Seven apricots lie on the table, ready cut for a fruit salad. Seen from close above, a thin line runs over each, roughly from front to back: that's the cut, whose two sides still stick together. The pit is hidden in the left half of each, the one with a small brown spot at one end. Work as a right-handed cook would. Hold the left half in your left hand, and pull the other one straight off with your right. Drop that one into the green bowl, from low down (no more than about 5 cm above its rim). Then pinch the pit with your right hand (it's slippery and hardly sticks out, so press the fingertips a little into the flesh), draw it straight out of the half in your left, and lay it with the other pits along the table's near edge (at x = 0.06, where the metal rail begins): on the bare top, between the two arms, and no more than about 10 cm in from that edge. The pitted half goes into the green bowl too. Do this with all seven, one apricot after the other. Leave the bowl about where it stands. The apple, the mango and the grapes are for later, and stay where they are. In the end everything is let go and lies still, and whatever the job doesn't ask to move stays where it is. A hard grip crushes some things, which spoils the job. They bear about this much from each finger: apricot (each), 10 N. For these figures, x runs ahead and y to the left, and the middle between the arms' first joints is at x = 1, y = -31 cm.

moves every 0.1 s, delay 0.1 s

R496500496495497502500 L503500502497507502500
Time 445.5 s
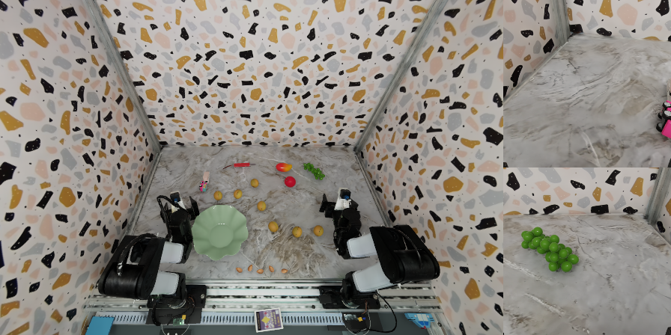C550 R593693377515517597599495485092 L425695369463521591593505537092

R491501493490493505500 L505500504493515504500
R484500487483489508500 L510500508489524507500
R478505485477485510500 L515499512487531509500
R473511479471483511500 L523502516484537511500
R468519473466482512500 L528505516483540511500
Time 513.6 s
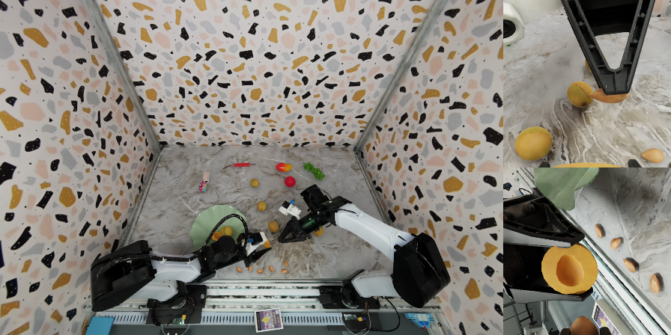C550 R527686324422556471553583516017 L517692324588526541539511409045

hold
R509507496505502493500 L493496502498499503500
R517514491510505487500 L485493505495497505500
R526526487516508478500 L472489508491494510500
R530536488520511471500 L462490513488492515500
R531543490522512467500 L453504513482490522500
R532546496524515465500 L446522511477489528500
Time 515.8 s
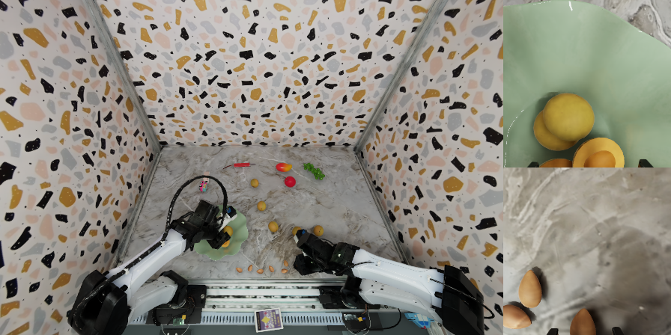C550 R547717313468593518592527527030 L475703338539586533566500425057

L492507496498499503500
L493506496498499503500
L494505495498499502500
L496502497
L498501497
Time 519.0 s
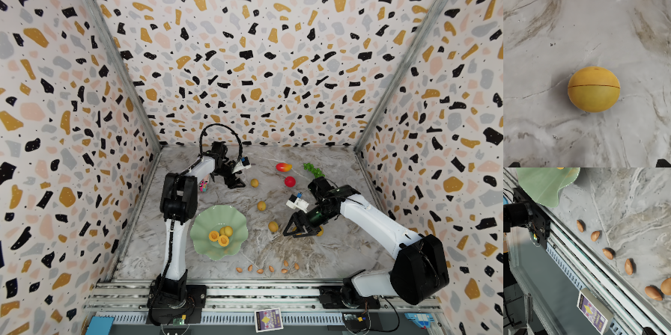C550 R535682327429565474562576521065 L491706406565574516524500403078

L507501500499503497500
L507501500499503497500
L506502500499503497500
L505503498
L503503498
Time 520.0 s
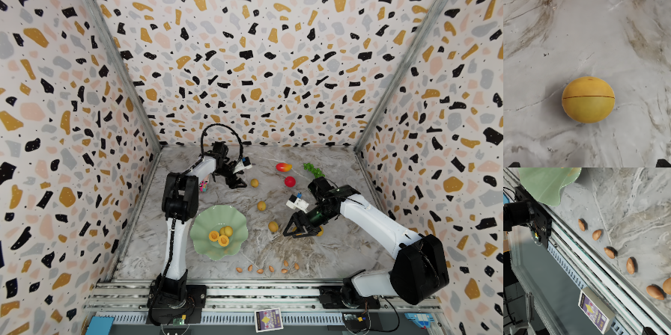C550 R535681327429565474562576521065 L493706406569572513521498402078

hold
L505506501
L511512502
L519520504
L523524506
L523524509
L520522511502497501500
L514515513503496501500
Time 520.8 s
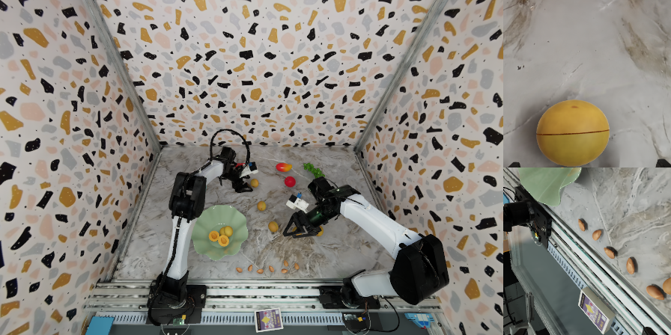C550 R535681327429565474562576521065 L501714405569572509518496402078

L510510513503496501500
L504503512503496501500
L500500511503496501500
L498500508503497502500
L498500507502497502500
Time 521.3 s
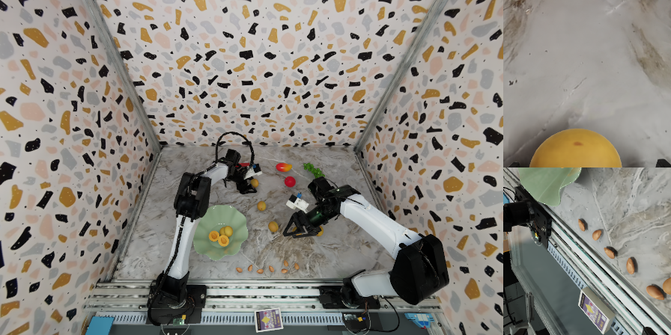C550 R535681327429565474562576521065 L505718406569571511519496402078

L498500506502497502500
L498500506502497502500
L498500505502498501500
L499500503
hold
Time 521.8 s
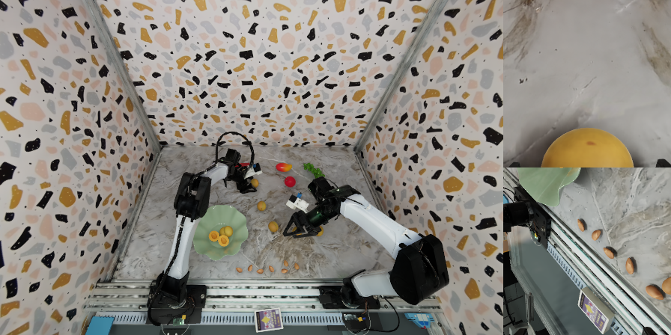C550 R535682327429565474562576521065 L505718408568572513521498402078

hold
hold
hold
hold
hold
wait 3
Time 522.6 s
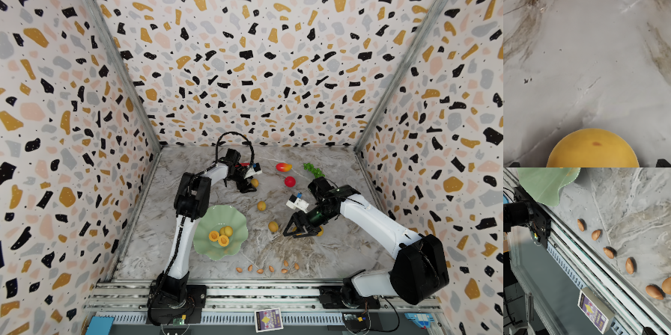C550 R535682327429565474562576520065 L505718408568572514521499402078

L500499499500500500465
L500498500500500500465
L500498500500500500482
L500498500
L500498500
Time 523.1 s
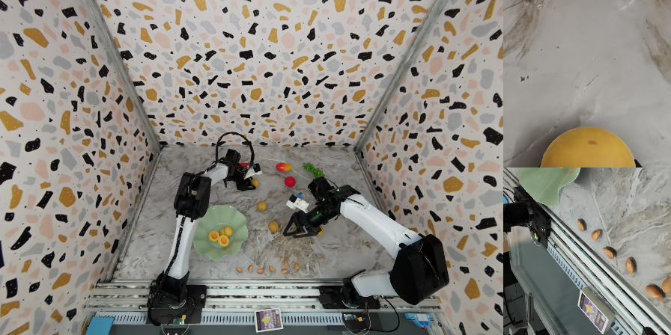C550 R535682327429565474562576520065 L505719408568572514521499402045

L500498500
L501490495501500498500
L502483490501499497500
L503472480501499495500
L506461475503498492500
L511453465506498489500
L514449458508498486500
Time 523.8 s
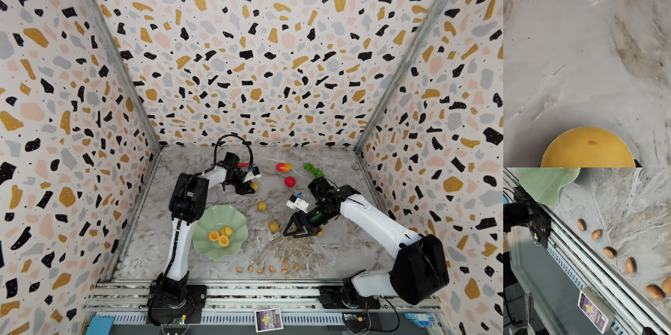C550 R535682327429565474562576520065 L504716399568572513523495403045

L517453450509498485500
L519457448509498484500
L519463447509497483500
L519465448509497483500
L518465449510496483500
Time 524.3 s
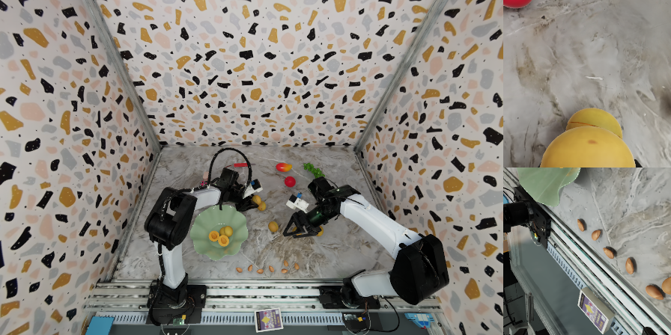C550 R535682327429565474562576520065 L507706372576563517525495403045

L518465450510496483500
L517466450511495483500
L516467451510494483500
R494496502499500503500 L515468452510493483500
R489492505498500506500 L514468453509491483500
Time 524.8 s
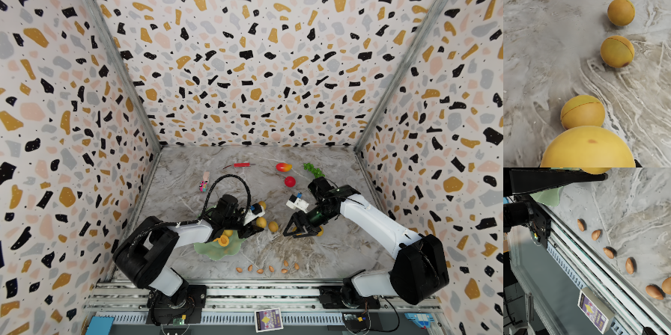C550 R535682327429565474562576520065 L512701343584550519525496403045

R480494503497500508500 L512469461509491484500
R472497501497500509500 L510470469508490485500
R471501497498500508500 L508474485507489487500
R474506493498499506500 L506479493506490488500
R483506494498500504500 L503482504505491491500
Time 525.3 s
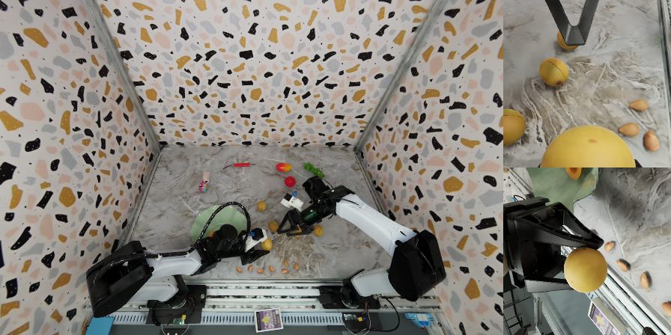C550 R529682329426561474558579519065 L516696322589538523526498403045

R489502496498500503500 L501484509504492492500
R493500497499500503500 L501482511504494493500
R495500496499499503500 L502484509504496494500
R496500495499498503500 L502485507504497494500
R497501494498498502500 L502486506504497495500
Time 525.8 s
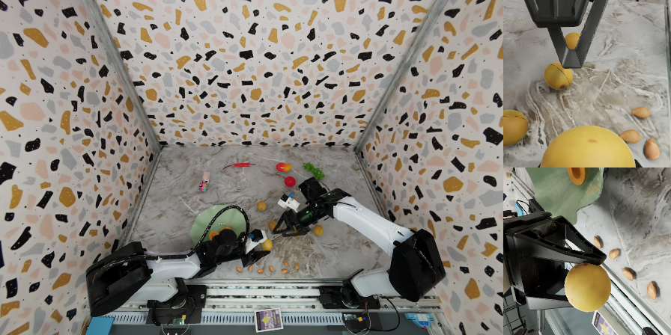C550 R526683329424560475558580517065 L516696322589536528531498405045

R498500494498498502500 L502488505503498495500
R498500496 L501492503502499497500
R499500498 L501496501
hold
hold
